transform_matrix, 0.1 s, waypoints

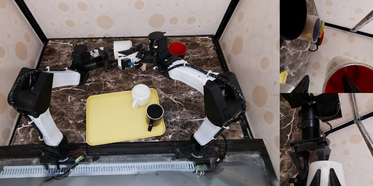R 364 26 254, 35 91 -23, 52 2 86, 15. L 421 48 181, 45 -88 -13, 26 -1 97, 53. Camera -167 -45 821, 51 -1 -86, -3 -100 -1
right matrix: -0.780 0.516 0.354 0.364 0.423 0.017 0.906 0.026 0.461 0.857 -0.231 0.254; gripper: 0.015
left matrix: 0.854 0.255 0.454 0.421 0.473 -0.015 -0.881 0.048 -0.218 0.967 -0.133 0.181; gripper: 0.053

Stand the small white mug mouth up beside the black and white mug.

right matrix: -0.779 0.521 0.349 0.365 0.422 0.024 0.906 0.026 0.464 0.853 -0.239 0.255; gripper: 0.001
left matrix: 0.849 0.258 0.461 0.420 0.480 -0.008 -0.877 0.048 -0.222 0.966 -0.131 0.181; gripper: 0.013
